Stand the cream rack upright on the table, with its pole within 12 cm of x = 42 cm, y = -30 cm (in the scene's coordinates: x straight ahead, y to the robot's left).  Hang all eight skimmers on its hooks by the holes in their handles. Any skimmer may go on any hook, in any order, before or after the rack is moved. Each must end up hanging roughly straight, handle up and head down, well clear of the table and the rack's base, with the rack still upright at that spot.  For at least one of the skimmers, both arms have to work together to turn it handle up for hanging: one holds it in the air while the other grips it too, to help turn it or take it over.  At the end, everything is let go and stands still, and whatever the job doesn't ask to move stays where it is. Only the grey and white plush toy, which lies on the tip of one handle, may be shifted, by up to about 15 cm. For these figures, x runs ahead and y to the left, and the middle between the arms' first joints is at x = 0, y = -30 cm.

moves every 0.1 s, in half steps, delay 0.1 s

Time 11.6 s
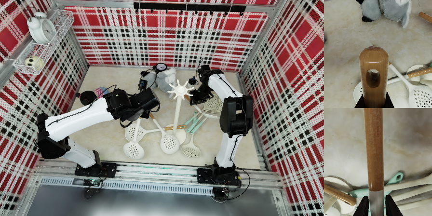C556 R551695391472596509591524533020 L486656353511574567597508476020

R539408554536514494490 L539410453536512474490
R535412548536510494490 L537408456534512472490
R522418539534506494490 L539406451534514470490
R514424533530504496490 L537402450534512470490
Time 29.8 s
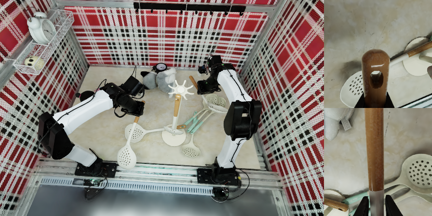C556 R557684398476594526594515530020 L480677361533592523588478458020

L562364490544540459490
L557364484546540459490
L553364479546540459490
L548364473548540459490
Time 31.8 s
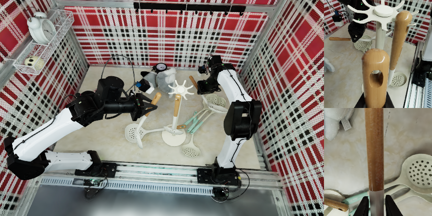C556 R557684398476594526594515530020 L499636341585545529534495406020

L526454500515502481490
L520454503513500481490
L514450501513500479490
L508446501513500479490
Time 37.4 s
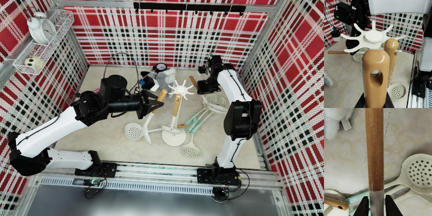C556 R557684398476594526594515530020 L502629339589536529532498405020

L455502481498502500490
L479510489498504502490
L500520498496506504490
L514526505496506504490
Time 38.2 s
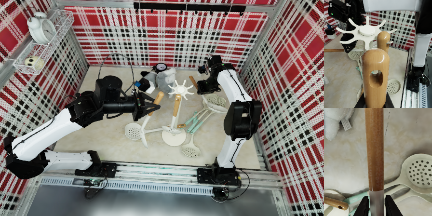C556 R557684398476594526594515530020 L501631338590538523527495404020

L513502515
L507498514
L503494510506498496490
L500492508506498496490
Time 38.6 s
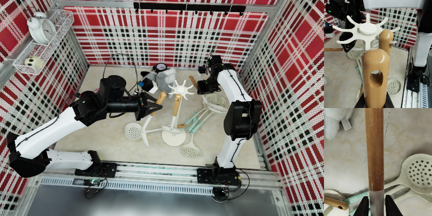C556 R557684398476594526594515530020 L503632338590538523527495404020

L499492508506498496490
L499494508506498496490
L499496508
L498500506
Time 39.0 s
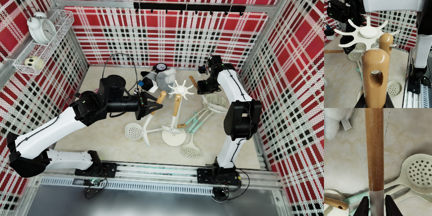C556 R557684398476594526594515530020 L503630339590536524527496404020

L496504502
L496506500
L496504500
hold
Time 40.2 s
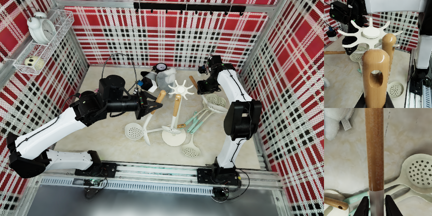C556 R557684398476594526594515530020 L503632340590537525528496404020

L522492505
L520484503
L518484501500502500490
L516488503
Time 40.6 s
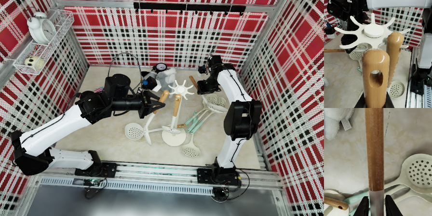C556 R557684398476594526594515530020 L506633342589539524528496404020

L520492503
L520496503498502502490
L518492501
L514490501
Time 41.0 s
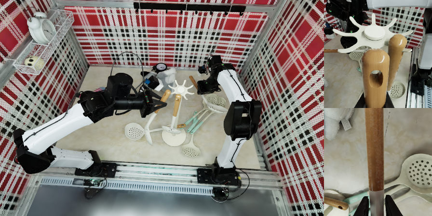C556 R557684398476594526594515530020 L507634343589540524528495404020

L510488497
L508488496
L508488496
L508488496
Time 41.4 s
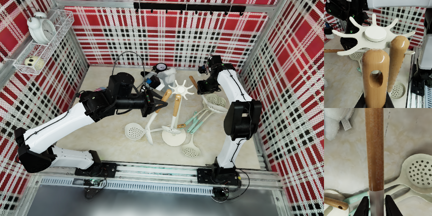C556 R557684398476594526594515530020 L508633343589540524528495404020

L506490498
hold
L500506500
L500508500
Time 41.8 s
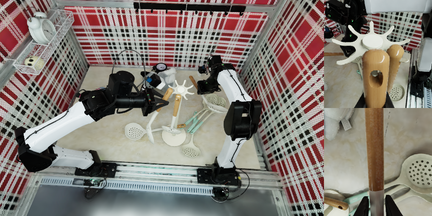C556 R557684398476594526594515530020 L509632343589539523527495404020

L500506498
hold
hold
hold
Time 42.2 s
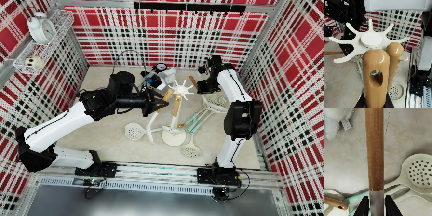C556 R557684398476594526594515530020 L509632342589540523527495404020

hold
L504504506
L511506509
L513508509498500502490
L515506509
L514498505505490490490
L516492503511480479490
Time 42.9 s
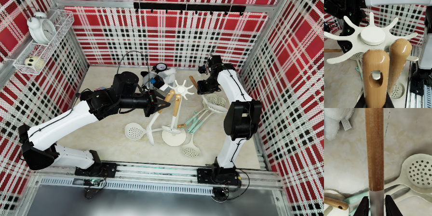C556 R557684398476594526594515530020 L511635343588540524528495404020

L516494499511468477490
L510490499509458479490
L506490504505450486490
L502490508505444486490
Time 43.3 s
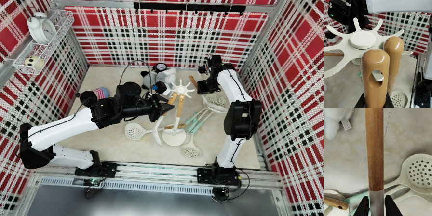C556 R557684398476594526594515530020 L515635339586533539542498409020

L499490514505440486490
L499494522507436488490
L500498526505434490490
L498498526505434490490
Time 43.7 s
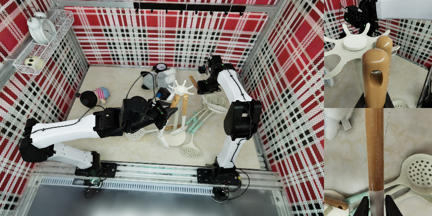C556 R557684398476594526594515530020 L518635337577529557560499420020

L496490524507436488490
L493490522507436490490
L491490523507440490490
L489488521507446492490
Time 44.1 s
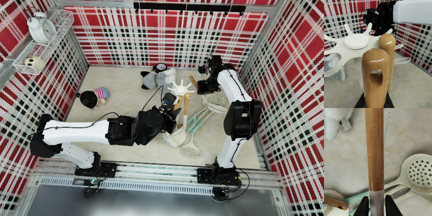C556 R557684398476594526594515530020 L521635338560525576578500438020

L483490519505460492514
L481488517504474494512
L481490513502482496510
L487492511502488498500
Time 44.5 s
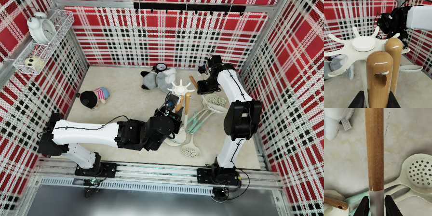C556 R557684398476594526594515530020 L521634339550521584586499449031

L490498507502492500500
L492504506500494502500
L487504491
L482506475
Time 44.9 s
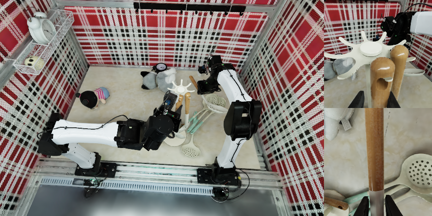C556 R557684398476594526594515530020 L520633339548521586588498452031

L465510460497504508500
L449514455495508512500
L433526488489514519500
L425544521486518525500
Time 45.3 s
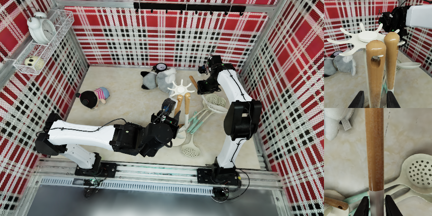C556 R557684398476594526594515530020 L515634333551524583585499448031

L444554530486518527500
L458572533484524531525
L472586528482536537525
L481576517484532533514
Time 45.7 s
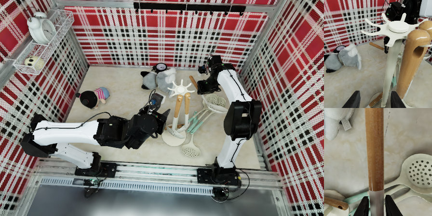C556 R557684398476594526594515530020 L505641342551536578582504443055

L485574509484538533500
L490576501482542531500
L488592503480546535500
L486598503480548537500
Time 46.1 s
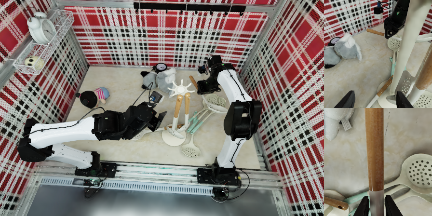C556 R557684398476594526594515530020 L501651346555550567573510433055

L496598492478552537500
L499598488478554537500
L501598488478552537500
L501606490478552539500
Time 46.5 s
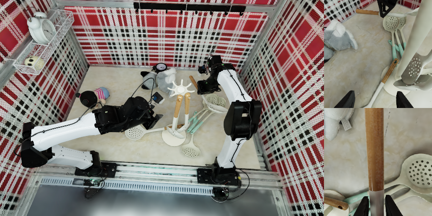C556 R557684398476594526594515530020 L500660348556563554560513421055

L498614492479552541500
L494612494478552539500
L488610497476550538500
L486602495476550534500
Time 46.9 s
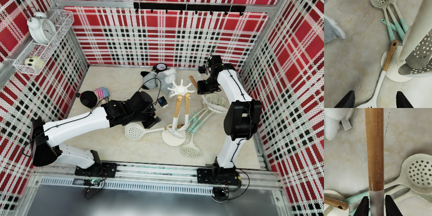C556 R557684398476594526594515530020 L498678352548580535541515410055

L489574489479540521500
L491556489481538515500
L495542488483534509500
L494542492483532509500
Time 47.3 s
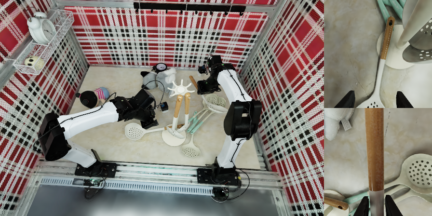C556 R557684398476594526594515530020 L496686353544587523528511405055

L496536492484528507500
L497524490486524503500
L499516490488520499500
L499514490488518499500
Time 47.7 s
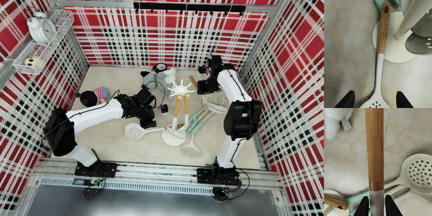C556 R557684398476594526594515530020 L494692355541590515520507402055

L499514490488518499500
L497516490488516499500
L497516490488516499500
L497514490488514499500
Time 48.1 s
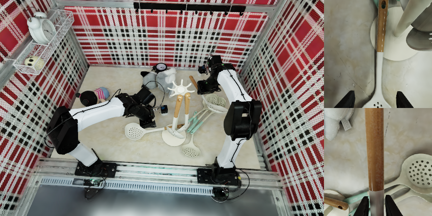C556 R557684398476594526594515530020 L493694355540591511516505401055

L499510488488514499500
L501506488490512497500
L503500488492510497500
L503500488492508497500
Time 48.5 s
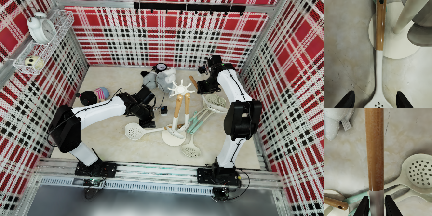C556 R557684398476594526594515530020 L493695355539592509513504401055

L501500488492506497500
L501500488492506497500
L501500488494506496500
L501502492496504498500
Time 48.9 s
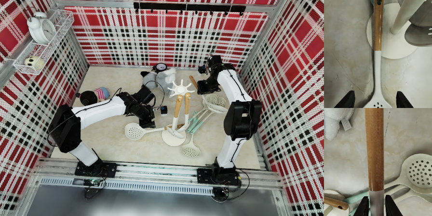C556 R557684398476594526594515530020 L493695354541591506511502401055

L502502494
hold
hold
hold
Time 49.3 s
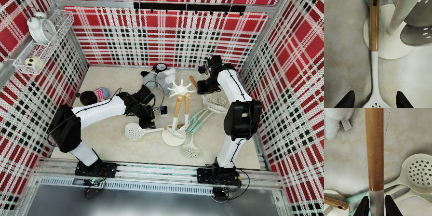C556 R557684398476594526594515530020 L494695354541591505510501401055

hold
L516524505490502507490
L535548508481504515490
L541554509477504517494
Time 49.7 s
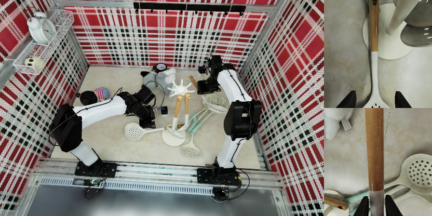C556 R557684398476594526594515530020 L496700356537593500510496401046

L538562506479504517500
L532556496481504513500
L532552494483504511500
L524538493488502507500
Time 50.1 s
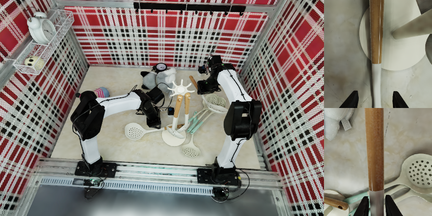C556 R557684398476594526594515530020 L501709358530595491509488401046

L517532491492502504500
L515526491494502502500
L518528493
L518528495496500502500
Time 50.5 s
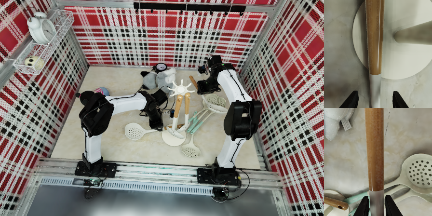C556 R557684398476594526594515530020 L503715357527595487508484402046

L516520495
L514516495
L514514497
L514516497
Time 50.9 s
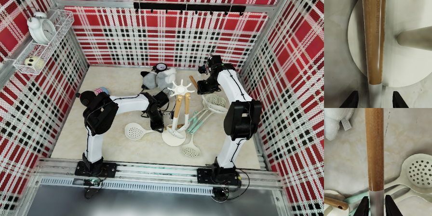C556 R557684398476594526594515530020 L503717357527595486508483402046

L512520493
L509520491
L507516492
L503514490
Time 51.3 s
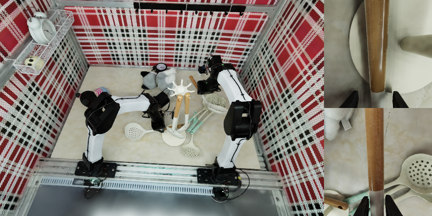C556 R557684398476594526594515530020 L505718358528595487507484402046

L501512490
L499512488
L499512488
L499512488
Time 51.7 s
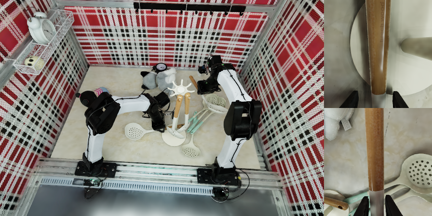C556 R557684398476594526594515530020 L505718358528595487508484402046

L497512488
L495510490
L496506494
L496504496
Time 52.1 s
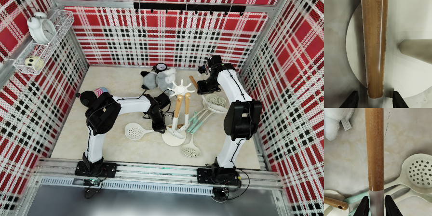C556 R557684398476594526594515530020 L506719357527595487509484402046

L496504496
L496504496
L496504496
L496504496
L496504496
L496504496
L496504496
L496504496
L496504496498500502460
L496504496498500502460
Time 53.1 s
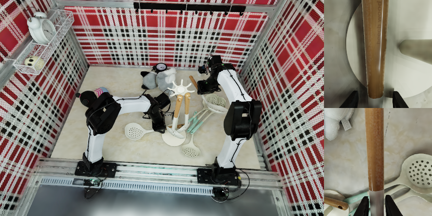C556 R557684398476594526594515530020 L505719357528595486509483402023

L498502500498500502474
L496502504502500502481
L496502504502500502481
L498502504502500502481
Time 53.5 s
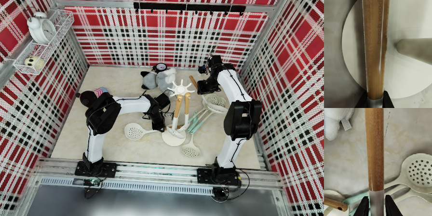C556 R557684398476594526594515530020 L505719356527595485509482402020

L495488520502496502490
L492474537500490502490
L492470567502482502490
L494466591502474502490
L493470585504474500490
L495480576504476498490
